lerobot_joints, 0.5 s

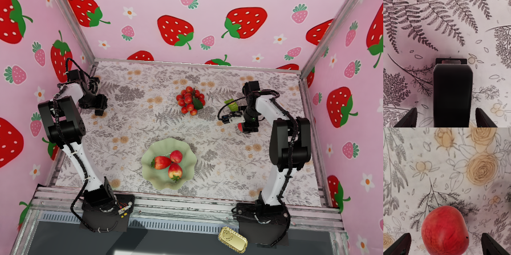R joints 9 111 79 -52 0 -90, 375 -243 52, 11 2 -99, 98 16 11, 79. L joints 21 124 89 -39 6 21, 444 458 24, 31 -1 -95, -1 -100 1, 64. Camera -137 -30 959, 47 3 -88, 7 -100 1
{"right_j1.pos": 9.4, "right_j2.pos": 111.1, "right_j3.pos": 79.0, "right_j4.pos": -51.6, "right_j5.pos": 0.3, "right_j6.pos": -90.2, "right_grip.pos": 82, "left_j1.pos": 21.1, "left_j2.pos": 123.7, "left_j3.pos": 89.3, "left_j4.pos": -39.2, "left_j5.pos": 6.5, "left_j6.pos": 21.3, "left_grip.pos": 67}

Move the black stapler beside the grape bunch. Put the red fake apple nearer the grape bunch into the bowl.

{"right_j1.pos": 9.2, "right_j2.pos": 113.0, "right_j3.pos": 75.8, "right_j4.pos": -46.0, "right_j5.pos": 0.4, "right_j6.pos": -89.9, "right_grip.pos": 64, "left_j1.pos": 21.0, "left_j2.pos": 124.7, "left_j3.pos": 88.8, "left_j4.pos": -37.0, "left_j5.pos": 7.0, "left_j6.pos": 21.5, "left_grip.pos": 50}
